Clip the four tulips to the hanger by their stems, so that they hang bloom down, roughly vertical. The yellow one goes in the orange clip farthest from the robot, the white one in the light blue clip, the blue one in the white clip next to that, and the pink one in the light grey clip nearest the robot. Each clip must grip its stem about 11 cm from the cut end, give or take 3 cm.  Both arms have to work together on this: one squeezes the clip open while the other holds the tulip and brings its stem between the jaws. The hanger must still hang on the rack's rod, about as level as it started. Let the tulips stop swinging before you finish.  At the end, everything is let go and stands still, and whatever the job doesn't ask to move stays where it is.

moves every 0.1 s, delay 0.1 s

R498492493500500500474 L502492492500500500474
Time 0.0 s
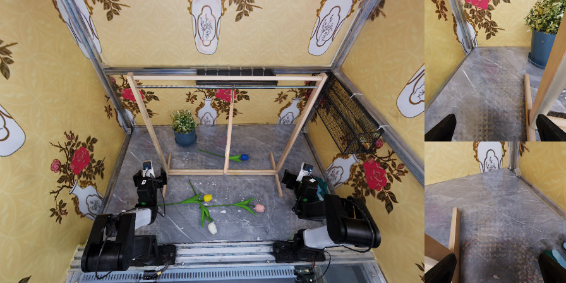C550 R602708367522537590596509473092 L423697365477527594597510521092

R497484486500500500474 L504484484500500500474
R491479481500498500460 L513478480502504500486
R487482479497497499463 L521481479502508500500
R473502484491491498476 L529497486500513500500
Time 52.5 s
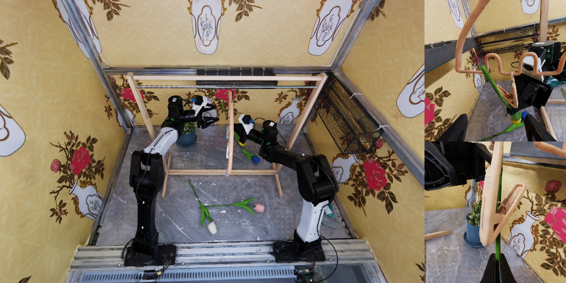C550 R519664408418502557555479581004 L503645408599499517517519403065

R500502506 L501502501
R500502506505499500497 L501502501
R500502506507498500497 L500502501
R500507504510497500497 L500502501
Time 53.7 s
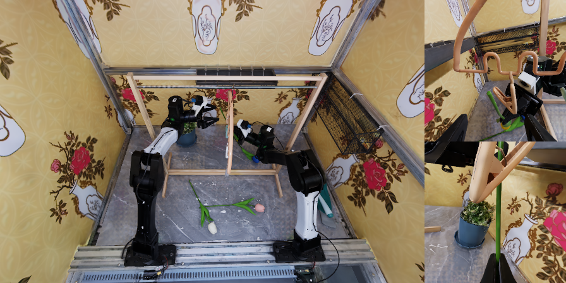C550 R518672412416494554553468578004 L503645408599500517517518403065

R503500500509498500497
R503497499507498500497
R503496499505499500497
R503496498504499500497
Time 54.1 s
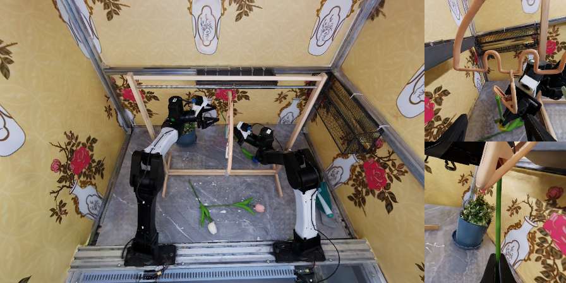C550 R518673413415490552552463577004 L503645409599500517517518403065

R503498499
R502499499
R502501500
R501502500
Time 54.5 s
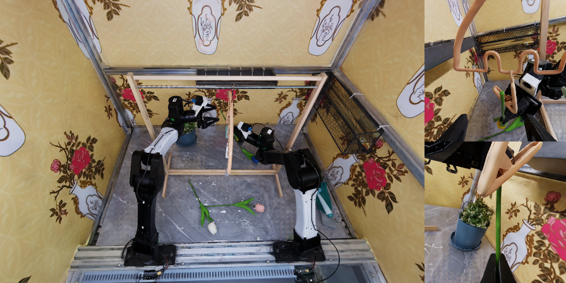C550 R518672412415489552552461576004 L503645409599500517517518403065

hold
hold
hold
hold
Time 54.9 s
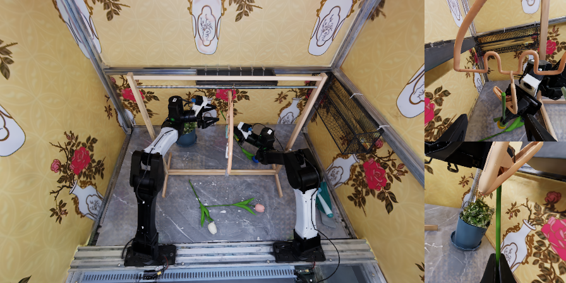C550 R519672412415489551551460576004 L503645409599500517517518403065

R499502497497500499497 L510501499499505500500
R497503493495499499497 L521503498497511500500
R496505490493499499497 L528504497496514500500
R494506486492499498497 L532508492494516500500
R495503487493499499497 L530508490494514501500
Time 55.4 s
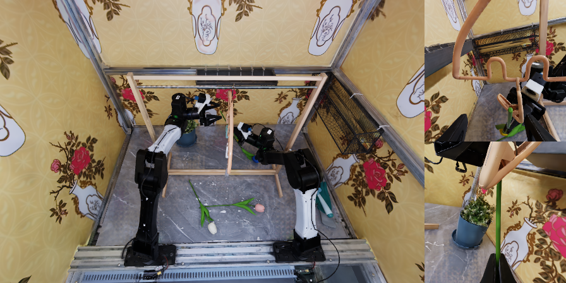C550 R519674412415491552551462577004 L508644411599499511511519402065

R497496490496500499497 L525506490495512501500
R497489491 L515503492496508501500
R496488491 L513503493497507501500
R496488491 L512504494497506501500
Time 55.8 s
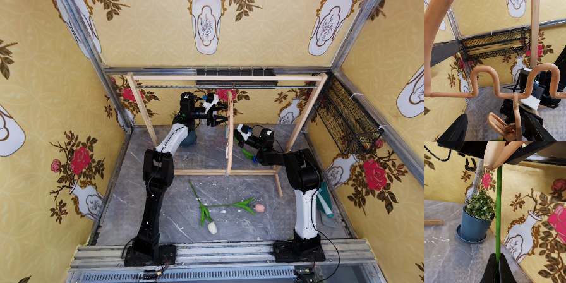C550 R519677411415494552551465579004 L515645409600499501502517401065

R496489492 L513504495497506501500
R497490494 L510506494497505501500
R499494497 L507506495497504501486
L503505496497503500486
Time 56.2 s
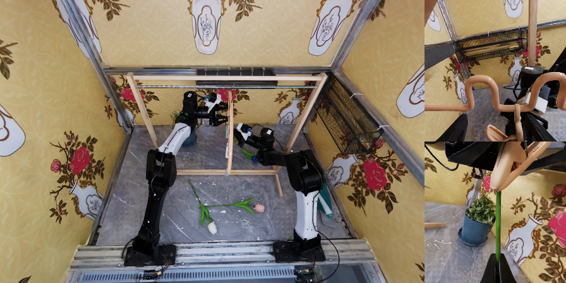C550 R518673409414493551550465579004 L519645409600499498498516401059

R501504500 L502504496498503500492
R500503501 L502504496
L502504496
L501504497
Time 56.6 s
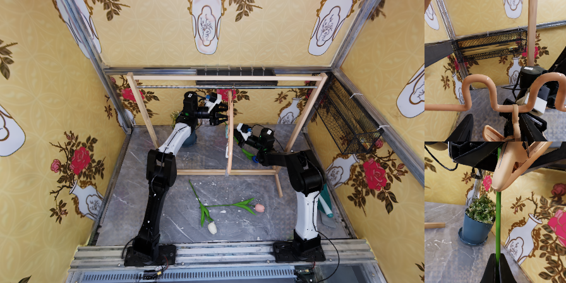C550 R518674409415494552551466579004 L519645409600499497498515401052

L501504498500501500491
L501503498500501500491
L501504497499500500487
L500503496499500501491
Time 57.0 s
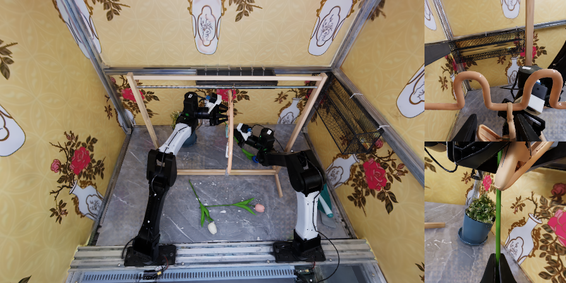C550 R518674409415494552551466579004 L519646408600499496496515401042

L499501494499500501485
L497499495499498501485
L496498495500497500479
L495497497500496500480
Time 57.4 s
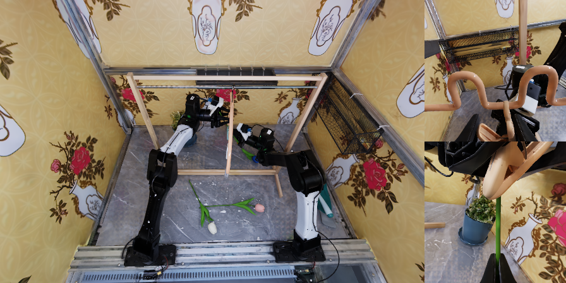C550 R518674409415494552551466579004 L521648405600499491491514401038

L495495500500496500480
L495495502499496501490
L496495503498496501490
L496495503498496501490
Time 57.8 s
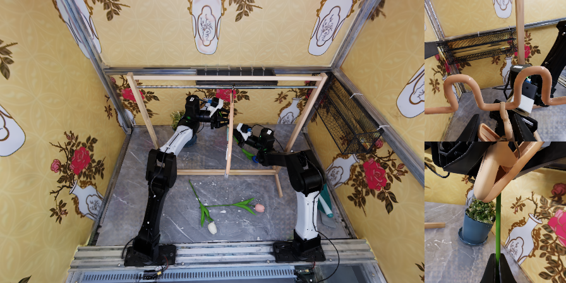C550 R518674409415494552551466579004 L521648403600499491491517402036

L496497504497496501484
L496501505497496501500
L496501505498496501500
L497501505499497500500
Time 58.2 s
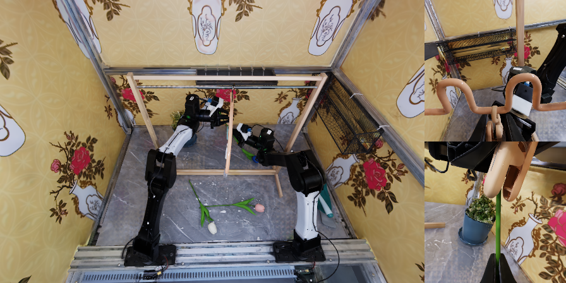C550 R518674409415494552551466579004 L521647403600499492492514401020

L497500504
L497501503
L498501502
L499501502
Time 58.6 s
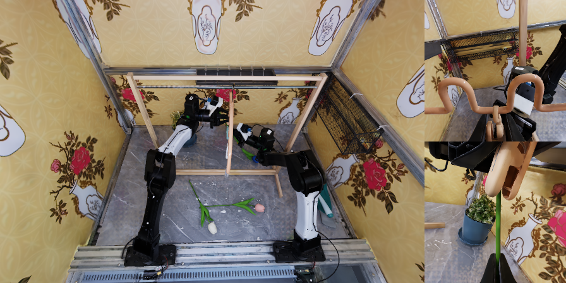C550 R518674409415494552551465579004 L520646404600499494494514401020

hold
hold
hold
L501502500
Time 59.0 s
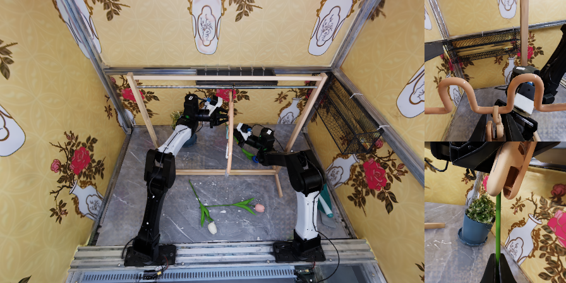C550 R518674409415494552551465579004 L520646404600499495495514401020

L501502500
L501502500
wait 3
R498500498
R496499497
R496494496
R498490497
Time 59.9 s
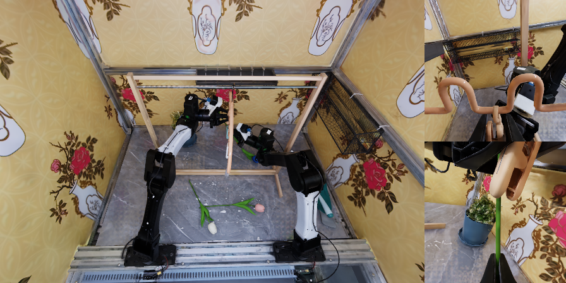C550 R517674409414494551550465579004 L520646404600499495495514401020

R501486497
R502482498
R502477496498501501497
R502473495497501501497
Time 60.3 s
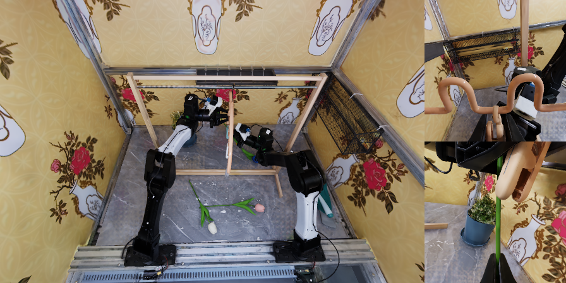C550 R516674408414495551549466580004 L520646404600499495495515401020

R502474495495501501497
R501477495493501501497
R501483496494501501497
R501489497495501501497
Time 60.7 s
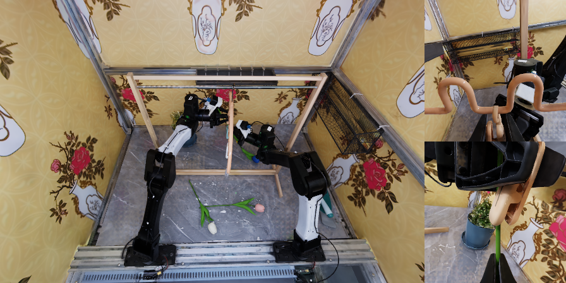C550 R516668407414496551549468581004 L520646404600499494495515401020

R502492498496501501497
R502492499497501501497
R502491499
R502490499
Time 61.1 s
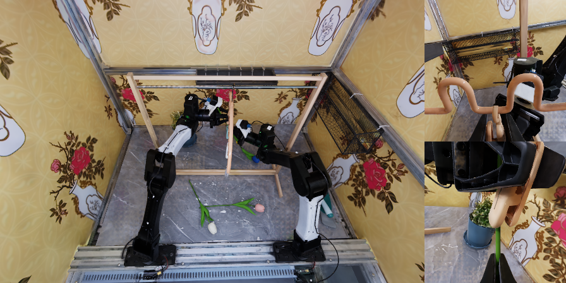C550 R516669407414498551549471582004 L520646404600499494494515401020

R502490498
R502490499
R501494499
hold
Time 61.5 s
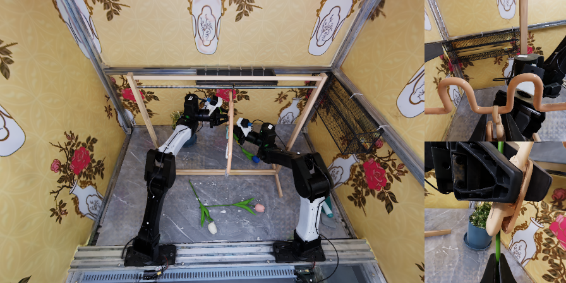C550 R516666407414497552550471582004 L520646404600499494494515401020

R500503501
R500503501
R500503500
R500502500
R500502500
R500502500
R500502500
R500502500
R500502500
R502502499
R503503497
R503503497499500500497
R503503496497500500497 L500500501
R503503495495500500497 L500500502500499500504
R503503495493500500497 L500500503
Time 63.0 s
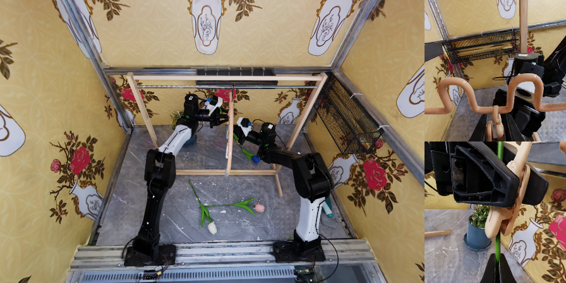C550 R517665407415498552550472582004 L520646404600499494494514401021

R503502495494500500497 L500500502
R503502497496501500497
R502503497497501500497
R502504498
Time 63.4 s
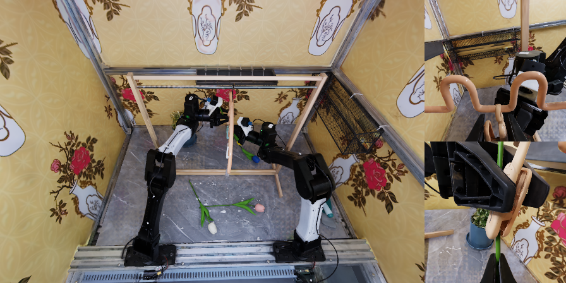C550 R517665406414499552550475583004 L520646405600499495495514401024

R503503498
R502503498
R501501498
hold
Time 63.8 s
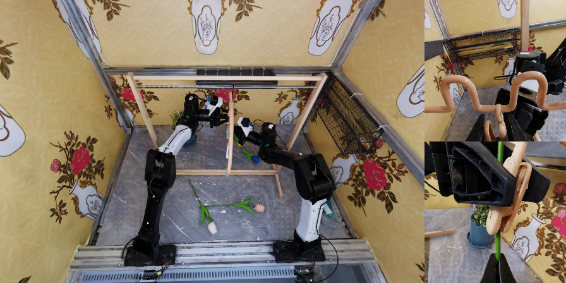C550 R517666406415500552551477583004 L520646405600499495495514401024

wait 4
R500500499499499500497 L500499502
R501500497 L500499503
R500500497497499500497 L500498504
R500500497496499500497 L500499505
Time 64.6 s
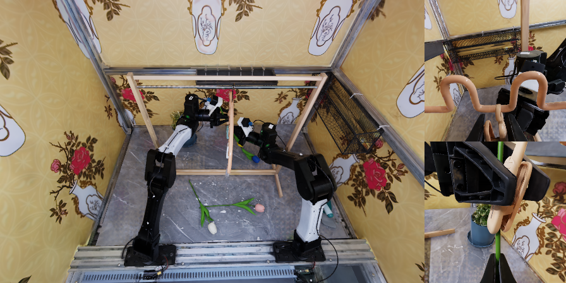C550 R517666405415501553551477583004 L520646405600499495495514401024

R499500497495499500497 L500499504500500500505
R499501498494499500497 L499500503499500501505
R499501498494499501497 L499499503499500501507
R499501498494499501497 L499498502
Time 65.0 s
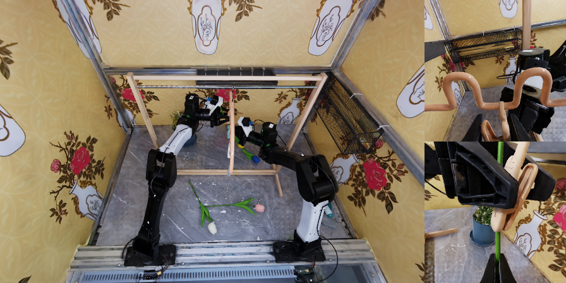C550 R518666405415503553551481584004 L520647406600499495495514401031

R499500498495499501497 L498497502500500500508
R499499498495500500497 L498496501500501500505
R499499499496500500497 L498494499501501500529
L497486497503501499527
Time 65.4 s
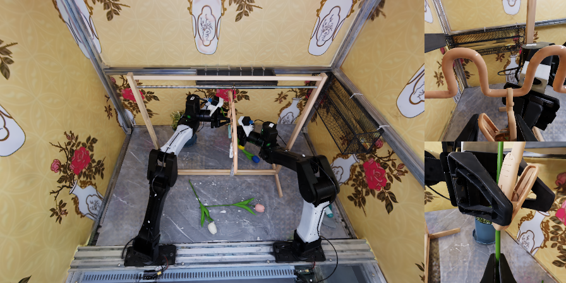C550 R518666404415506553552487584004 L520651408600500496496511401051

R498499500 L497481495504501499514
R498499500 L498480494504502498500
R498499500 L498481494504502498500
R498498500 L498483494504502498500
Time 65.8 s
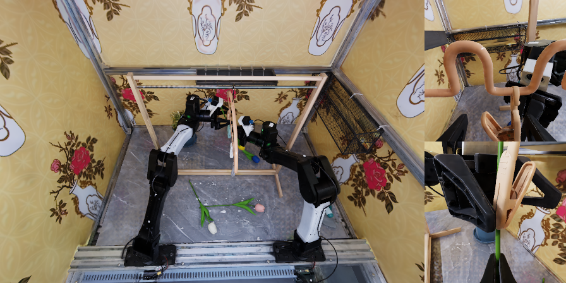C550 R518666404415506553552487584004 L520650408600501496496511401065

R498499500 L489486495503499499500
R498499500 L480488497503496499500
R498499500 L472489497502493499500
R499498501 L471485496503492499500
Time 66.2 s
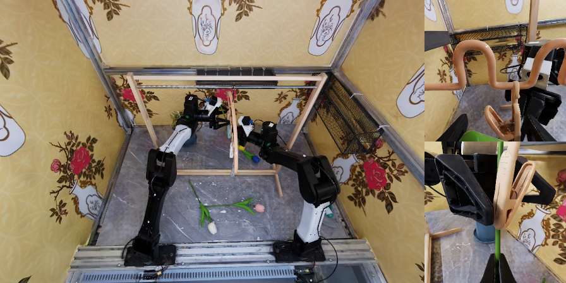C550 R518666404415506553552488585004 L516652409600501499499509400065

R499498501 L476479494506493499500
L482478493507493499500
L486481493506494499500
L488485495505494499500
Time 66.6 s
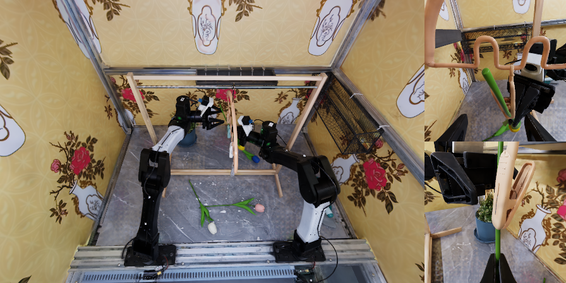C550 R518666404415507553552488585004 L509650409600501505505510401065

L489487496505494499500
L489487496505494499500
L489486496505494499500
L489484495505494499500
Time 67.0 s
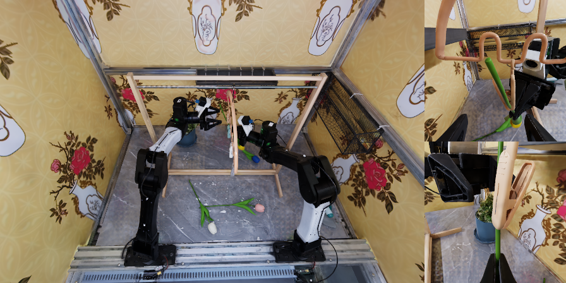C550 R518666404415507553552488585004 L506651409599501510510510401065

L491484495505495499500
L494484494505496499500
L497485494505498499500
L498487494504498500500
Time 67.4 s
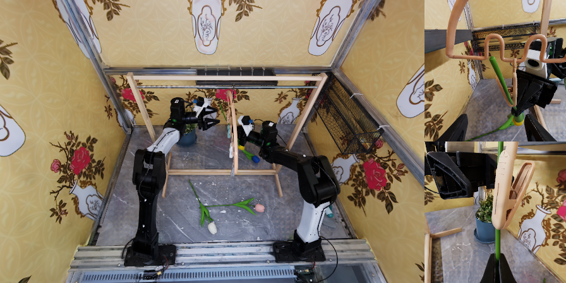C550 R518666404415507553552488585004 L504650410599501514514511402065

L498487494504499500500
L498487494504499500500
L499489494
L499493496
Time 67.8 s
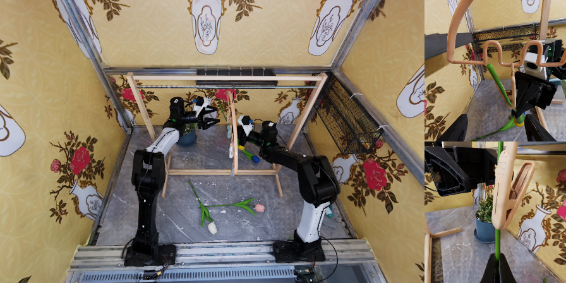C550 R518666404415507553552488585004 L504647409599500515515513402065

hold
L500504501
L500505501
L500504501
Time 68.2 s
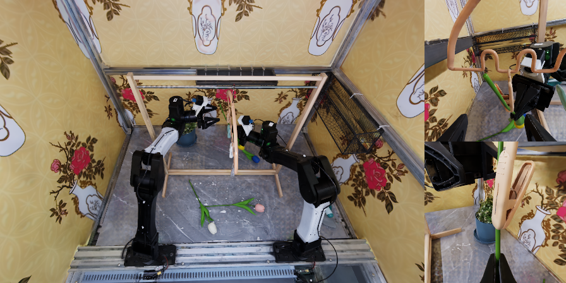C550 R518666404415506553552487585004 L503646408599500515515515402065

L500503501
L500503501
L500503501
L500503501
L500502501
L500502501
R500501500500500500527 L500502501
R500501500500500500527
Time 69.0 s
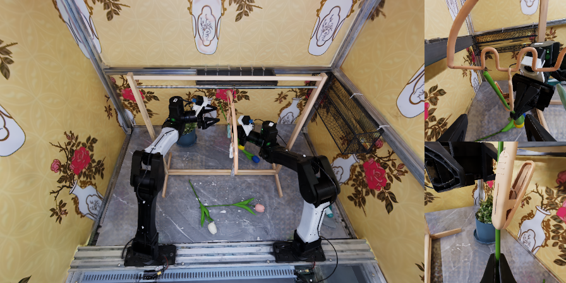C550 R517666404415506553552487585007 L503646408599500515515515402065

R500502500500500500519
R501504500
R501505501
R501505501
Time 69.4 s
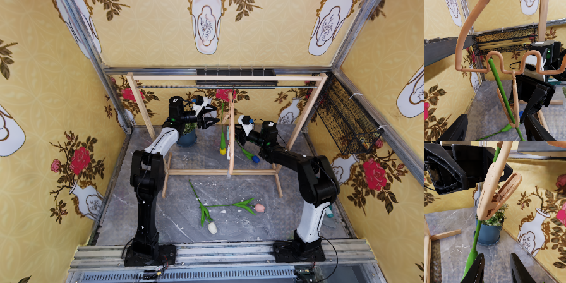C550 R517665404415505552551486585030 L503646408599500515515515402065

R501505501
R501505501
R501505501
R501505501
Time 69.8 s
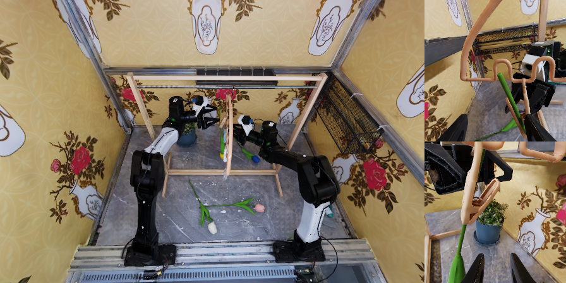C550 R517665404415505552551486585030 L503646408599500515515515402065

R501504501
R501504500
R501504500
R501503500
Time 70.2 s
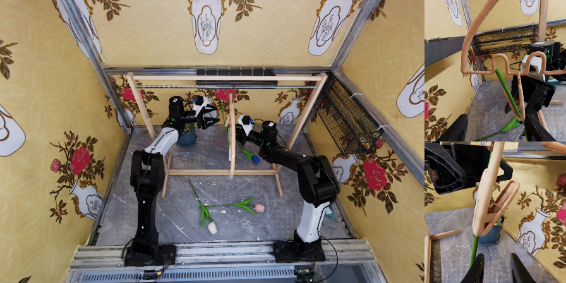C550 R517665404415505552551486585030 L503646408599500515515515402065

R501503500
R501503500
R501503500
R501502500
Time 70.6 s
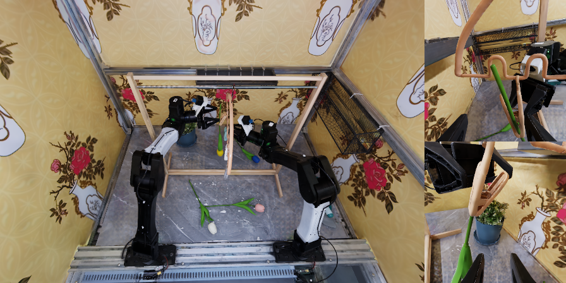C550 R517665404415505552551487585030 L503646408599500515515515402065

R500502500
hold
hold
hold
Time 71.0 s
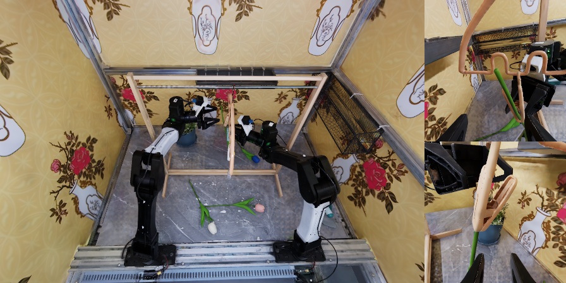C550 R517665404415505552551487585030 L503646408599500515515514402065

hold
hold
hold
hold
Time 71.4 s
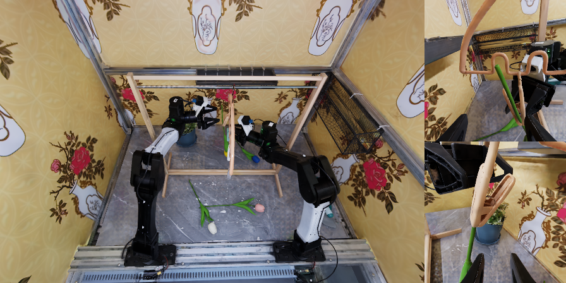C550 R517665404415506552551487585030 L503646408599500515515514402065

hold
hold
hold
hold
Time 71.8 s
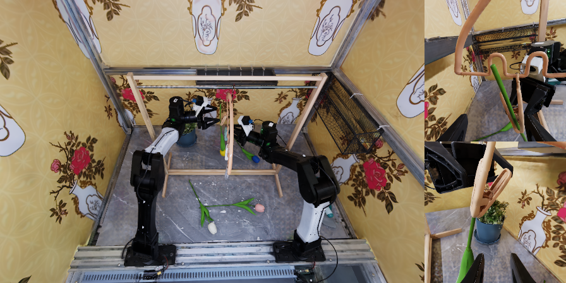C550 R517666404415506552551487585030 L503646408599500515515514402065

hold
hold
hold
hold
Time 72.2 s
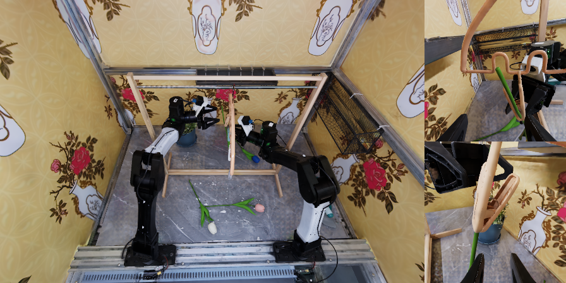C550 R517666404415506552551487585030 L503646408599500515515514402065

hold
hold
hold
hold
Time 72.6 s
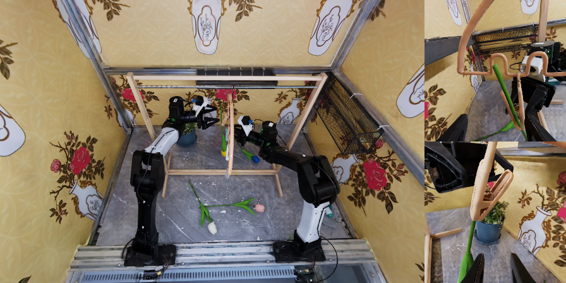C550 R517666404415506552551487585030 L503646408599500515515514402065

hold
hold
hold
hold
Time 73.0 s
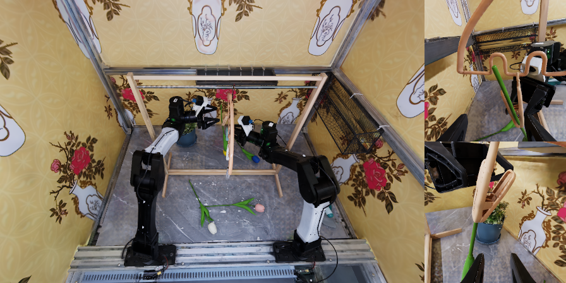C550 R517666404415506552551487585030 L503646408599500515515515402065

hold
hold
hold
hold
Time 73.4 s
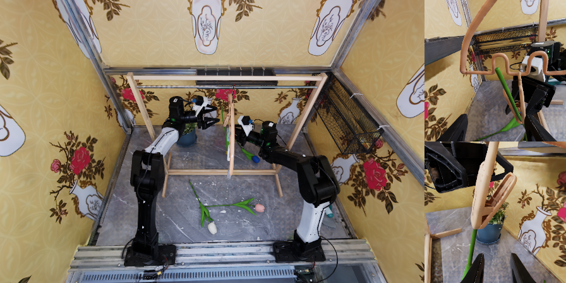C550 R517666404415506552551487585030 L503646408599500515515515402065

hold
hold
hold
hold
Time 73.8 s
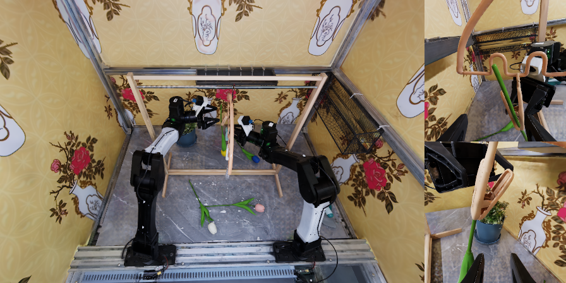C550 R517666404415506552551487585030 L503646408599500515515515402065

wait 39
R513499491499499500500 L501500493499499500500
R524500482 L502499487498498499500
R524497480498499501500 L502499485498498499500
R514489474495497504500 L500497482498494499500
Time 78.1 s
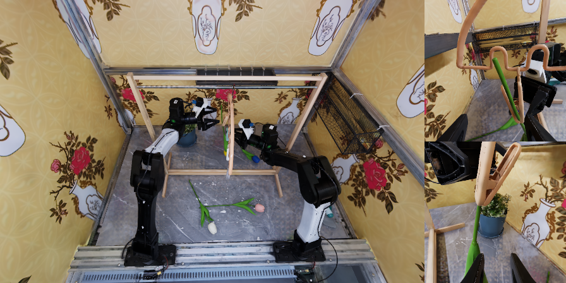C550 R520671401415510552551491586030 L503649408599501516516512402065

R499485467490494507500 L498492481500491499500
R489495459484492507500 L497489476501491499500
R484502456480491507500 L498486474502492499500
R485502465484493506500 L499485479503494499500
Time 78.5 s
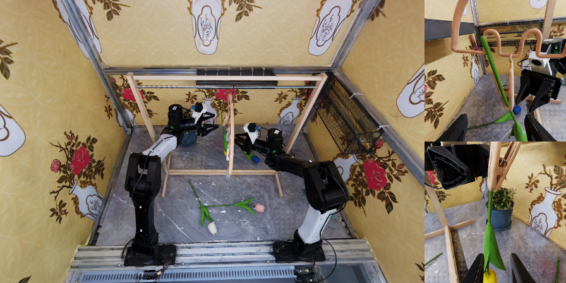C550 R522673393413512548549504587030 L501653403597503524523507403065

R485506467484494505500 L498485473502496498500
R485509468484496503500 L497485466501497498500
R485509467484496503500 L496487461500498498500
R482512469485497501500 L495484459501498498500
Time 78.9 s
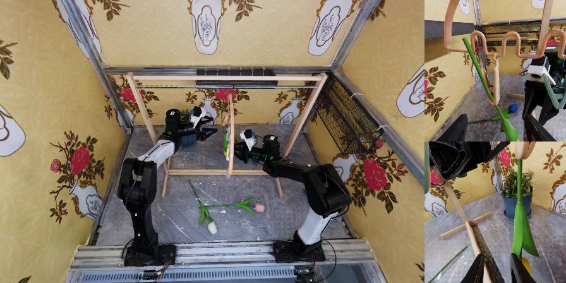C550 R517679383410518540544522587030 L500652396596503528528506404065

R481515472486498500500 L495485459502497497500
R480519474485499499500 L494489459501497497500
R486513481489500499500 L496491469501498498500
R484515486490500497500 L499491481
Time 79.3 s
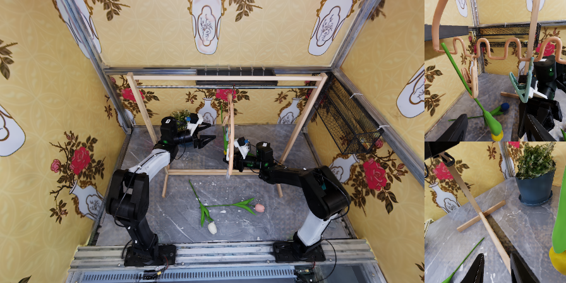C550 R510686373409524533540536584030 L497650385595503531530505405065

R481520488490499495500 L501492490
R475528486489498493500 L501496492
R479525490490499494500 L502496492
R477522494492499493500 L502497492
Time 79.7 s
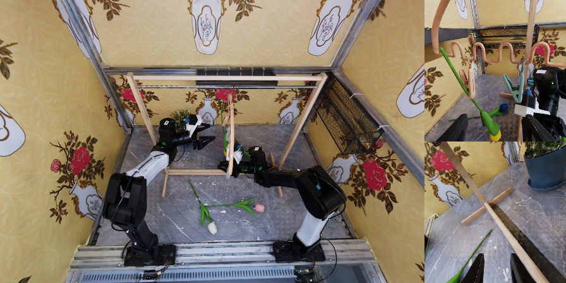C550 R504694367409532528540543581030 L497649383595502531531506405065

R474517498494499493500 L502497492
R467519497494498492500 L502496492
R474516496495499494500 L501494495
R476518493495500492500 L500495497
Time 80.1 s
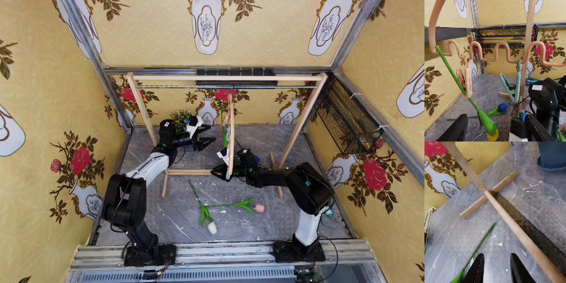C550 R495702364411541522541546579030 L497649382595502531531505405065

R475519491496501490500
R470518491497501490500
R469518484498502488500
R473519480498505486500
